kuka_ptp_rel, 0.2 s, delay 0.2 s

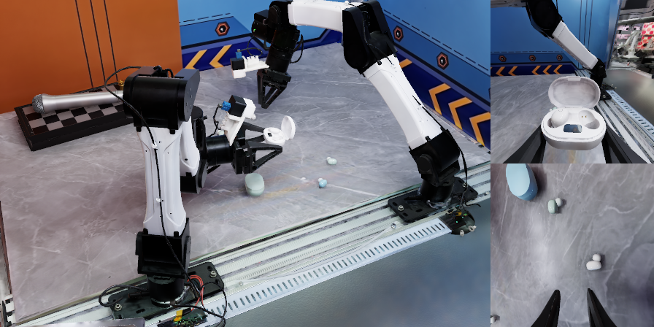R joints 16 142 131 -80 -24 -58, 439 -110 64, -13 39 -91, 94 -24 -24, 29. L joints -32 100 20 79 67 0, 176 10 141, -16 -99 0, -99 16 2, 57. Camera -623 446 790, 71 -34 -61, -42 -91 0

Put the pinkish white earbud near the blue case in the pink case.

R: PTP_REL {A1 -0.03, A2 0.90, A3 0.53, A4 0.47, A5 -0.16, A6 -0.89}
R: GRIP(30.1)
L: PTP_REL {A1 0.08, A2 -0.04, A3 -0.03, A4 0.02, A5 0.04, A6 -0.05}
L: GRIP(46.4)
